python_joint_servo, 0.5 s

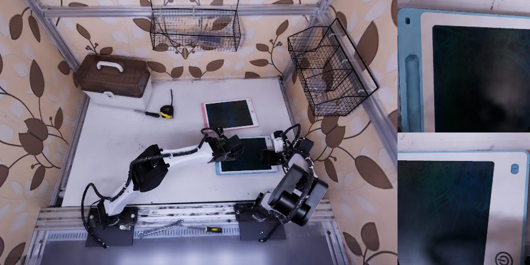R joints -37 77 31 -24 -34 -34, 251 -379 39, 56 27 -78, 13 -96 -24, 92. L joints -67 135 109 -42 -14 -66, 258 -179 33, 36 -24 -90, -1 -97 25, 92. Camera -117 -44 930, 48 -2 -88, -3 -100 0
right.servo_j([-0.654, 1.347, 0.539, -0.423, -0.587, -0.600])
right.gripper.move(0.092)
left.servo_j([-1.165, 2.364, 1.907, -0.741, -0.250, -1.158])
left.gripper.move(0.092)

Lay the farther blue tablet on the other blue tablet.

right.servo_j([-0.631, 1.364, 0.495, -0.448, -0.700, -0.597])
left.servo_j([-1.185, 2.335, 1.858, -0.595, -0.231, -1.166])
